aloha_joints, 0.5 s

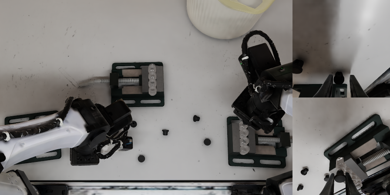R joints 18 76 48 -63 0 59, 186 -243 79, -2 0 -100, -66 -75 1, 17. L joints -54 89 43 -56 -7 32, 122 173 24, -2 25 -97, -100 -7 1, 27. Camera -34 3 878, 33 1 -94, 0 -100 -1
[-0.935, 1.553, 0.752, -0.984, -0.129, 0.554, 0.28, 0.309, 1.334, 0.841, -1.103, -0.006, 1.026, 0.18]

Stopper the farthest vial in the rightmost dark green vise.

[-0.933, 1.571, 0.738, -0.930, -0.129, 0.553, 0.29, 0.316, 1.341, 0.796, -1.050, -0.007, 1.033, 0.00]
